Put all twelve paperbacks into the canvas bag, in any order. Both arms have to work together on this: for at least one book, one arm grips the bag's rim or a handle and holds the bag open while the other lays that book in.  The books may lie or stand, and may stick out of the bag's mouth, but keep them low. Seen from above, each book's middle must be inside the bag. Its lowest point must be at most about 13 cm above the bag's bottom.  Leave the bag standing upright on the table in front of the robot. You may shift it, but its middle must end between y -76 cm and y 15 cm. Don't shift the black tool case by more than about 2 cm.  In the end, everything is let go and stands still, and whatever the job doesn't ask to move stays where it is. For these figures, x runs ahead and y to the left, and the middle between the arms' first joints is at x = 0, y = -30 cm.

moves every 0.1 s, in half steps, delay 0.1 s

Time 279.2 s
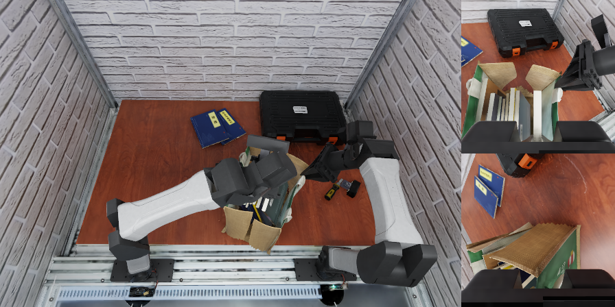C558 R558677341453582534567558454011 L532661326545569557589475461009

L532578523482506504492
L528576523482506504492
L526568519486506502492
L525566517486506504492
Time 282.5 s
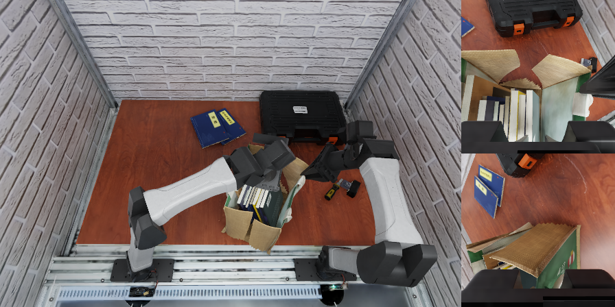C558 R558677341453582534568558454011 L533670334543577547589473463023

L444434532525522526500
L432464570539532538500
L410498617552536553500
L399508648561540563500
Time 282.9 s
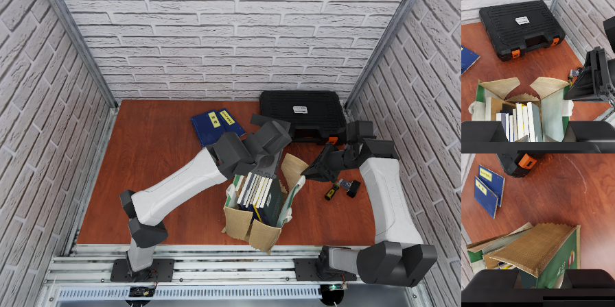C558 R558677341453582534568558454011 L527659342544572554585486449023

L395500658567542562500
L395480656572546558500
L396462649574548553500
L398446649577548549500
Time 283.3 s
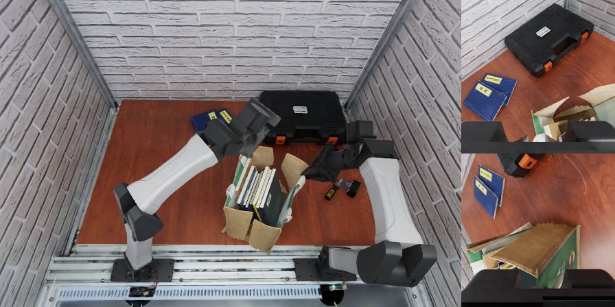C558 R558677341453582534568558454011 L508663371535565568570531435023

L410452632572544544500
L421466616566538541500
L438500578555532535509
L451522548548528529509
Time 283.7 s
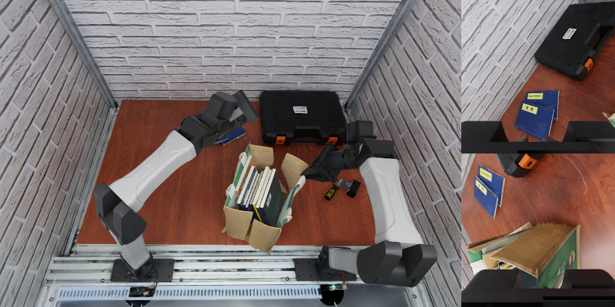C558 R558677341453582534568558454011 L493664388534551579551560439030

L459542525544526524505
L462546517545526522500
L465550524551524521500
L471552533554524522500
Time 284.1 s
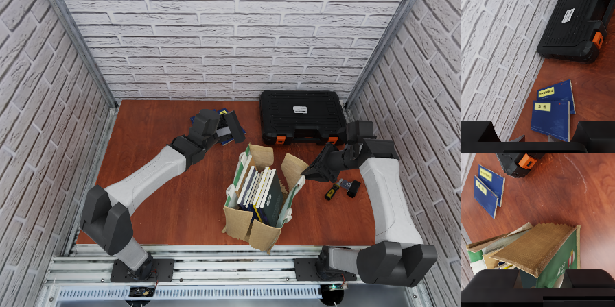C558 R558677341453582534568558454011 L485680390537544582534576444032

L490568546554524524500
L505578559553526527500
L519606566543522527500
L518634560529520526500
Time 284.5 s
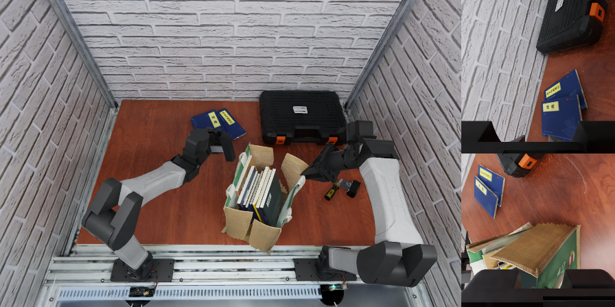C558 R558677341453582534568558454011 L483695397541533585520588457032

L515632544516514521500
L509620531508508514500
L507584516503504507500
L504564509498502505500
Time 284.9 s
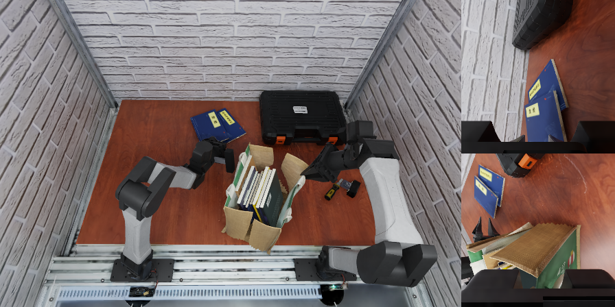C558 R558677341453582534568558454011 L485719403542536584509590457032

L502530505
L502512505
L502504505
L502506504
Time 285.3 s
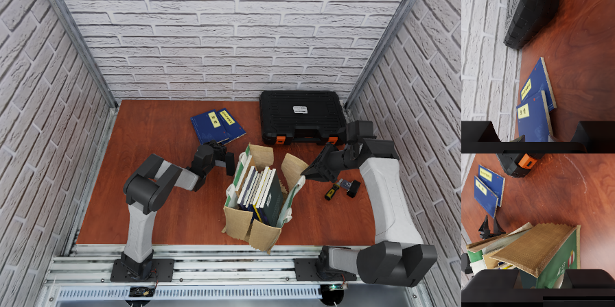C558 R558677341453582534568558454011 L485721403542535584508590458032

L501512502
L500514500
L500514500
L499512498
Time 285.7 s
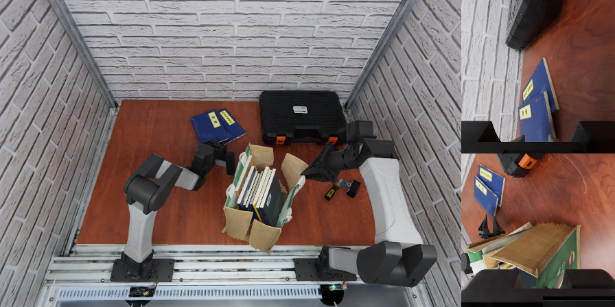C558 R558677341453582534568558454011 L485721404542535584508590458032

L499508498
L499506498
L499506498
L499506498
L499506498
L499506498
L499504498
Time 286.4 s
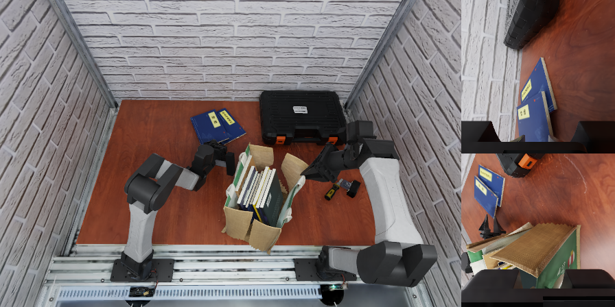C558 R558677341453582534568558454011 L485722404542536584508590458032

hold
hold
hold
hold
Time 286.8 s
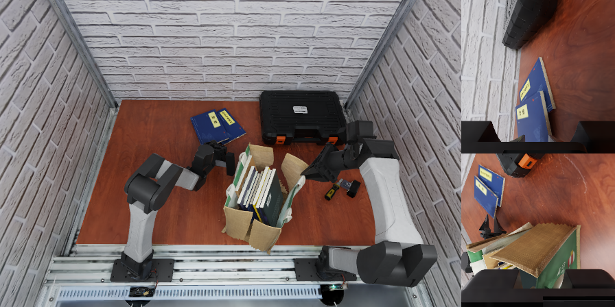C558 R558677341453582534568558454011 L485723403542537583507590457032

hold
L500504504
L501508506504502498500
L496518511
L490524513502502499500
L488514518
L490502522
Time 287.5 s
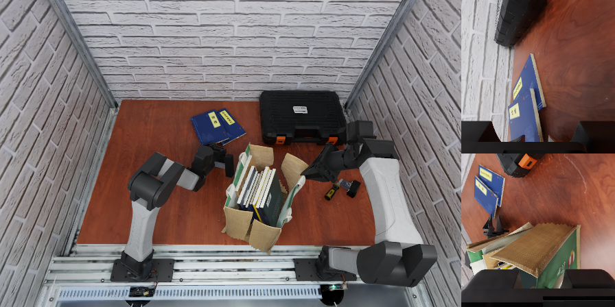C558 R558677341453582534568558454011 L483728405542539582506589455032

L490492526505502498500
L487496525
L482496532
L477498537500502500500
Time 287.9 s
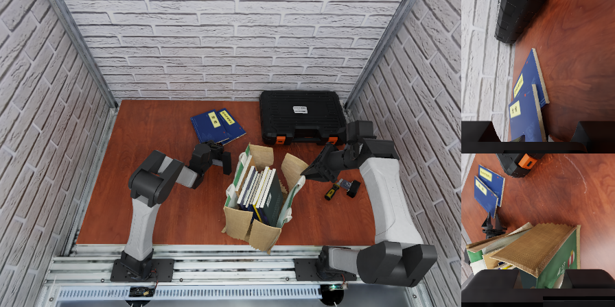C558 R558677341453582534568558454011 L481728409542537583507590456032

L473500543
L466502546
L463504549
L462506548
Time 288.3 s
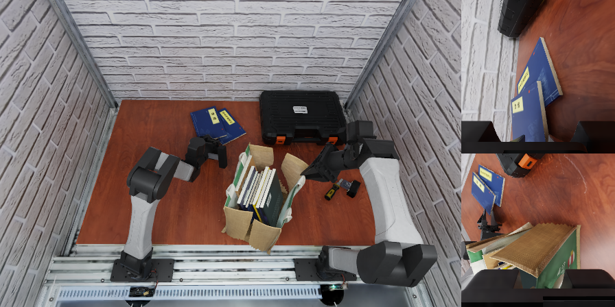C558 R558677341453582534568558454011 L476727416542537583507590456032

L464504547
L466502546
L468502541501502502500
L472502536501500502500
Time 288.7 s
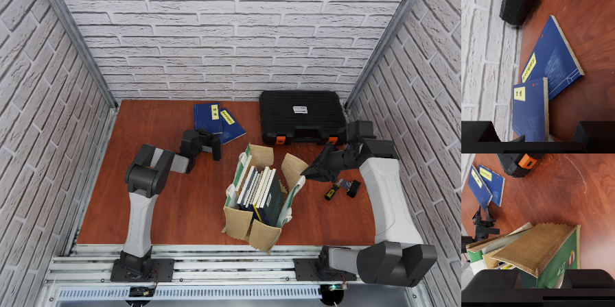C558 R558677341453582534568558454011 L469727425542536583508590457032

L483506521
L491504509498498501500
L496502502498496501500
L503498492
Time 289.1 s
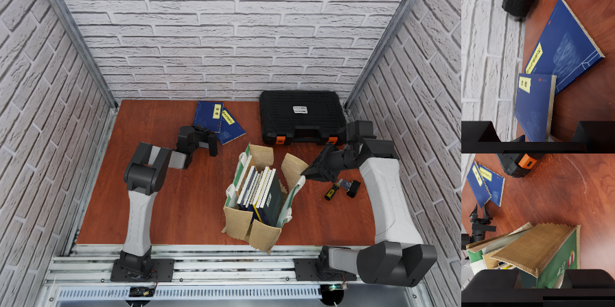C558 R558677341453582534568558454011 L467727427541537583507590457032

L508494488501494502500
L511492484501494502500
L511490480501494502500
L509490481
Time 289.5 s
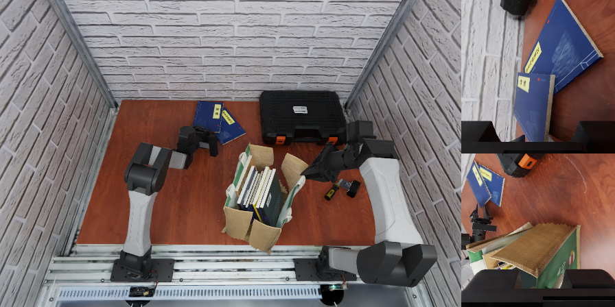C558 R558677341453582534568558454011 L468728427540538584507590456032

L507486482
L508478483
L511478480502498499500
L511478480
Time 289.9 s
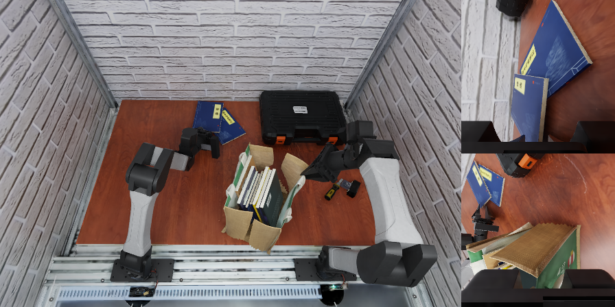C558 R558677341453582534568558454011 L469728425539538584506590456032

L508476483
L505478487
L504478489
L504478489
L504476489
